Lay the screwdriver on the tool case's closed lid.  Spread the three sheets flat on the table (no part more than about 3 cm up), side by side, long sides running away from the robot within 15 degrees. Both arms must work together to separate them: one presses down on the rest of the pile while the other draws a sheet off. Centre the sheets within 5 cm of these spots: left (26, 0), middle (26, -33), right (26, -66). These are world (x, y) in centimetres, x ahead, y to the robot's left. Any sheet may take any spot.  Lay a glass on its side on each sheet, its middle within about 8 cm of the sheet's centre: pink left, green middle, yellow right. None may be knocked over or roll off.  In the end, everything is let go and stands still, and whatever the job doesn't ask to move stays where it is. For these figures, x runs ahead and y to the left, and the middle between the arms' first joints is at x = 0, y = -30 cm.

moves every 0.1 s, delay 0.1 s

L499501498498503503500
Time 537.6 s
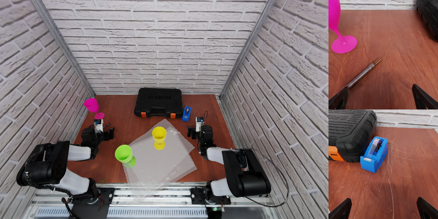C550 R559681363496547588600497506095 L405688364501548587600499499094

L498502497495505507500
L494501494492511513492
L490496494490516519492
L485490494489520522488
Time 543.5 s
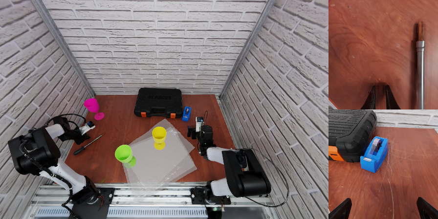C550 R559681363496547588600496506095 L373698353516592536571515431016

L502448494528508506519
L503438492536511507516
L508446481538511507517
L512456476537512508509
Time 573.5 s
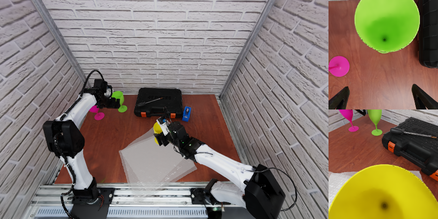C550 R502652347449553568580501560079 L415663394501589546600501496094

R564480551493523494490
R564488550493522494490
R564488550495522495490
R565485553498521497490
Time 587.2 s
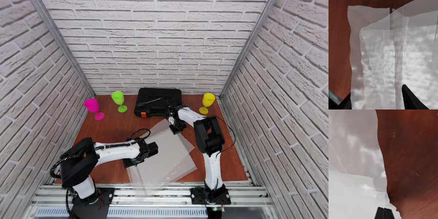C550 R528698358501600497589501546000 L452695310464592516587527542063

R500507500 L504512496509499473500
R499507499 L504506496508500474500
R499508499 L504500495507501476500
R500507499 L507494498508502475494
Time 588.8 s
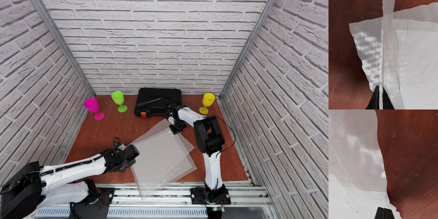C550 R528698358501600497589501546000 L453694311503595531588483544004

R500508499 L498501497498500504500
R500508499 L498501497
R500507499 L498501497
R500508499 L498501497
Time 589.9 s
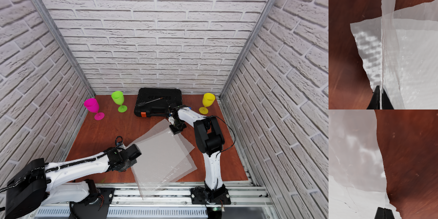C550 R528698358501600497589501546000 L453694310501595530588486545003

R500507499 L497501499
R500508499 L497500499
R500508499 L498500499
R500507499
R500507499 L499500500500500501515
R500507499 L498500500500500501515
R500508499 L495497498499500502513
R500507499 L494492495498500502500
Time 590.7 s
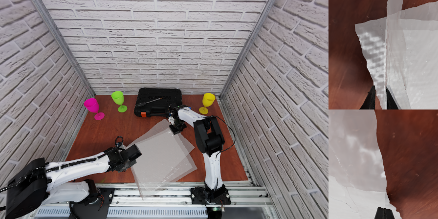C550 R528698358501600497589501546000 L451694310498595530589488545016

R500507499 L493485494497500502500
R500507499 L491478493497500502500
R500507499 L495475495
R500507499 L498476497499500499500
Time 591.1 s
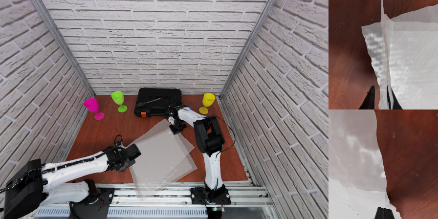C550 R528698358501600497589501546000 L449690308494596527589493545017

R500507499 L504483502501500496500
R500507499 L509489505503500494500
R500507499 L509493505503500494482
R500507499 L508493505502500494482
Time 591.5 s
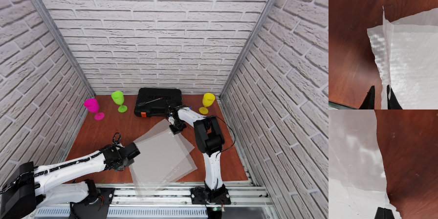C550 R528698358501600497589501546000 L449687308494596528589492545006

R500507499 L508494504502500494494
R500507499 L507494503501500495500
R500507499 L507494503501500495500
R500507499 L507494503501500495500
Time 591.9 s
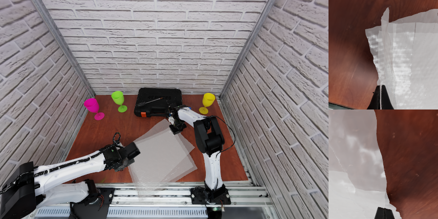C550 R528698358501600497589501546000 L450687309495596528589492545002

R500507499 L507494502501500495499
R500507499 L507496502501500496499
R500507499 L506498501500500497499
R500507499 L504500500
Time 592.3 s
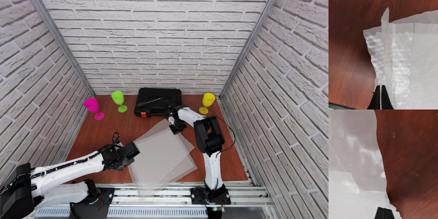C550 R528698358501600497589501546000 L451685309498595530589488544002

R500507499 L503501500
R500507499
R500507499
R500507499
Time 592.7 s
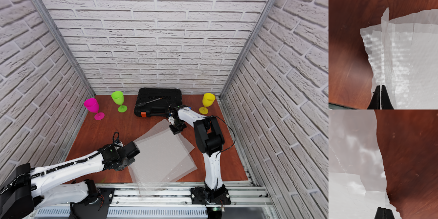C550 R528698358501600497589501546000 L452685309499596530589487544002

R500507499
R500507499
R500507499
R500507499 L497502499
R500507499 L495503498
R500507499 L492506496500501500499
R500507499 L489510494501501499499
R500507499 L486515493
R500507499 L487518493502501498499
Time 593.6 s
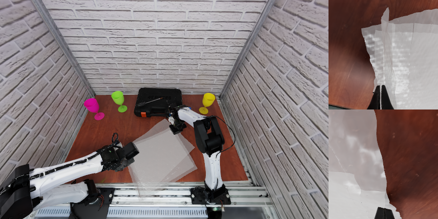C550 R528699358501600497589501546000 L449687308500595530588486544002

R500507499 L488517494501501499499
R500507499 L488516493500501501499
R500507499 L485509492496503504499
R500507499 L480504490492505507499
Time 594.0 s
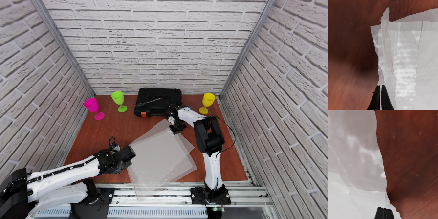C550 R528699358501600497589501546000 L447691307501595530588485544002

R500507499 L482498501490512505499
R500507499 L485493511489518503499
R500507499 L490490535494525499499
R500507499 L494491552498531497499
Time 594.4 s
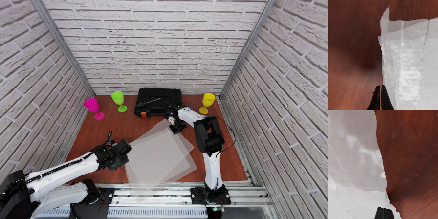C550 R528699358501600497589501546000 L441689313501597523591490539002

R500507499 L488496561500534498499
R500507499 L486497565503537499499
R500507499 L483499563503540500499
R500507499 L482500558502541500499
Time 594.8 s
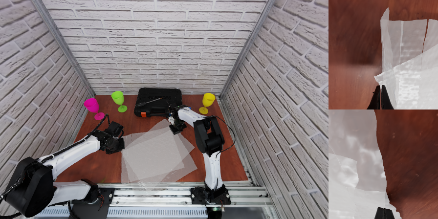C550 R528699358501600497589501546000 L434689333507598519598490517002

R500507499 L483501552501542499499
R500507499 L484501545499542499499
R500507499 L488501539498542499499
R500507499 L490502533497542499499
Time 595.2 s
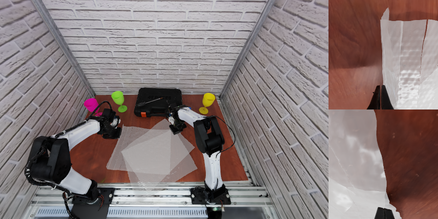C550 R528699358501600497589501546000 L427689352513598516598489484002

R500507499 L492503528496541498499
R500507499 L491503525495539498499
R500507499 L491503523495537497499
R500507499 L490503521494536497499
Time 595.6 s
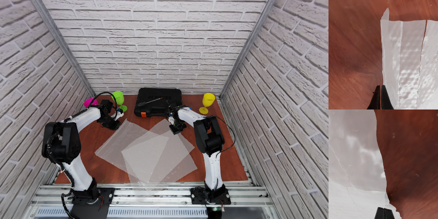C550 R528699358501600497589501546000 L423689366518598510587489451002

R500507499 L490503517494535497499
R500507499 L490503515493534497499
R500507499 L493503509493533496499
R500507499 L495503505493534496499
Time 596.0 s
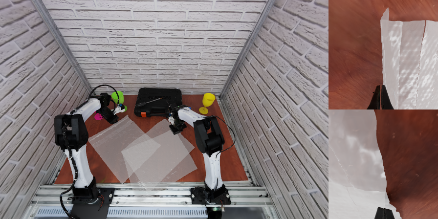C550 R528699358501600497589501546000 L418689378520598503568489428002

R500507499 L499504498494534496499
R500507499 L502504494495535496499
R500507499 L505505489496534496499
R500507499 L506505488497533496499
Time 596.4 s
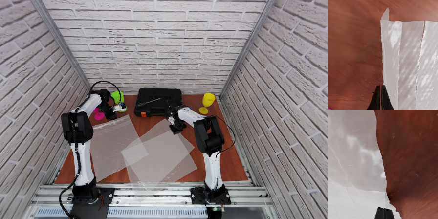C550 R528699358501600497589501546000 L416689382520598498542489410002

R500507499 L508505487498528497499
R500507499 L509506487499525497499
R500507499 L510507486499521496499
R500507499 L510508484498519495499
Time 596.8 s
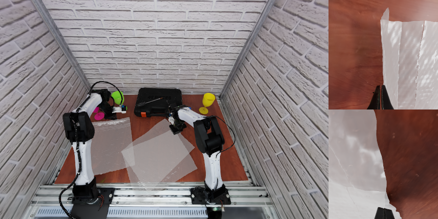C550 R528699358501600497589501546000 L416690381521598494520490403002

R500507499 L512510481497518493499
R500507499 L513508481498518492499
R500507499 L513508480498517491499
R500507499 L512506480497515491499
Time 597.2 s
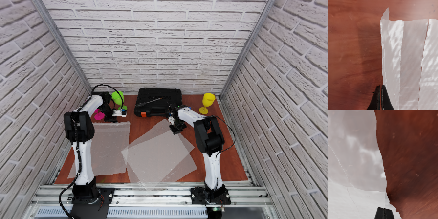C550 R528699358501600497589501546000 L418694377523597488505487401002

R500507499 L509501483498510493499
R500507499 L507498486498506495499
R500507499 L506497487497503497499
R500507499 L505496489497501498499
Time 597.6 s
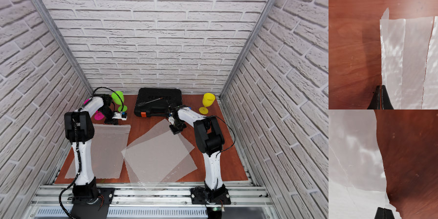C550 R528699358501600497589501546000 L419696375526596486498486401002

R500507499 L504496489497501498499
R500507499 L504496489497501498499
R500507499 L504496489497501498499
R500507499 L504496489497501498499
R500507499 L503495490497501498499
R500507499 L503495493
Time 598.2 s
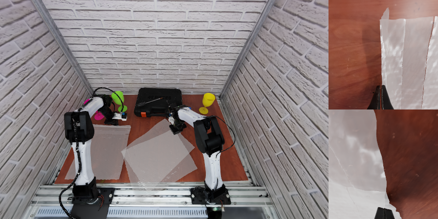C550 R528699358501600497589501546000 L419696373526595484497484401002

R500507499 L502495496
R500507499 L502495499
R500507499 L502496500
R500507499 L502497501
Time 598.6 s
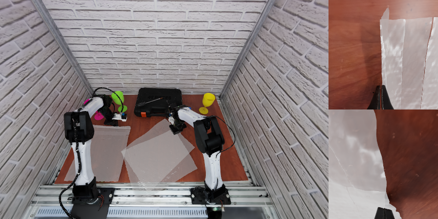C550 R528699358501600497589501546000 L419695371527595482496482402002

R500507499 L501498502
R500507499
R500507499
R500507499
